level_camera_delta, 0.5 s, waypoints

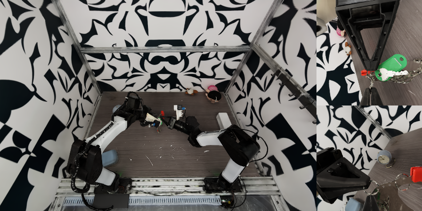R 30 685 452, -87 2 49, 33 76 56, 1. L -16 676 465, 71 58 40, -32 77 -55, 1. Camera 885, 0 78 62, 100 -1 0

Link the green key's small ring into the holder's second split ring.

R507497493502499502499 L505498495499505499499
